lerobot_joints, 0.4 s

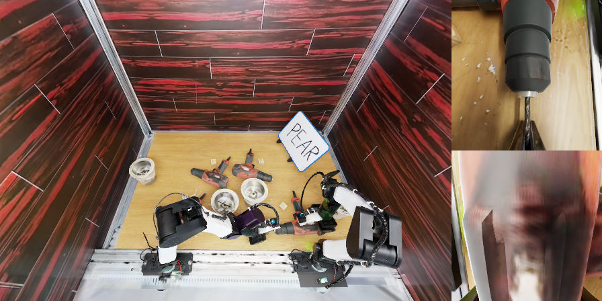R joints -15 79 38 -62 -2 -111, 137 -333 30, -21 9 -97, 97 12 -20, 68. L joints -71 106 44 16 8 8, 114 -108 14, 8 -69 -72, -99 -13 0, 3. Camera -134 62 897, 63 0 -78, 0 -100 -1
{"right_j1.pos": -15.2, "right_j2.pos": 78.8, "right_j3.pos": 38.4, "right_j4.pos": -61.9, "right_j5.pos": -1.8, "right_j6.pos": -110.9, "right_grip.pos": 73, "left_j1.pos": -71.4, "left_j2.pos": 105.8, "left_j3.pos": 44.3, "left_j4.pos": 15.9, "left_j5.pos": 7.8, "left_j6.pos": 8.4, "left_grip.pos": 3}

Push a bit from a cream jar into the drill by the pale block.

{"right_j1.pos": -13.9, "right_j2.pos": 79.3, "right_j3.pos": 37.4, "right_j4.pos": -61.6, "right_j5.pos": -3.6, "right_j6.pos": -109.5, "right_grip.pos": 29, "left_j1.pos": -71.5, "left_j2.pos": 107.2, "left_j3.pos": 42.6, "left_j4.pos": 23.1, "left_j5.pos": 8.4, "left_j6.pos": 8.3, "left_grip.pos": 0}
